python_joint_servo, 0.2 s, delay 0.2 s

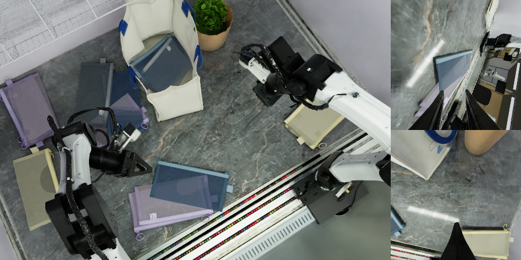R joints 12 79 67 -57 0 -5, 309 -241 165, 36 7 -93, 27 -96 3, 0. L joints -8 127 93 -89 42 44, 287 150 80, -52 -60 -61, -37 -48 79, 38. Camera 102 87 1010, 22 -13 -97, -51 -86 0
right.servo_j([0.218, 1.384, 1.176, -0.991, 0.008, -0.089])
right.gripper.move(0.000)
left.servo_j([-0.144, 2.218, 1.628, -1.562, 0.729, 0.761])
left.gripper.move(0.038)

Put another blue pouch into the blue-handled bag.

right.servo_j([0.619, 1.375, 1.035, -0.994, 0.057, -0.031])
left.servo_j([-0.130, 2.220, 1.627, -1.619, 0.718, 0.853])
